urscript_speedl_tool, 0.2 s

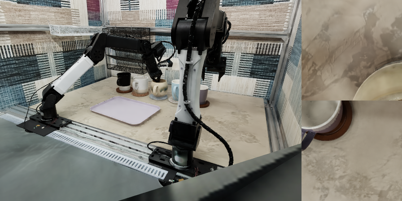R 264 212 781, 18 91 39, 93 -2 -38, 60. L 40 307 1068, 29 87 41, 35 30 -89, 9. Camera 395, 0 38 93, 100 0 0

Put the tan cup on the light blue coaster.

speedl(in_tool([-0.001, 0.003, -0.001, 0.00, 0.00, 0.00]), a=5) # right
rq_move(90) # right
speedl(in_tool([0.005, -0.001, -0.005, 0.00, 0.02, -0.01]), a=5) # left
rq_move(255) # left
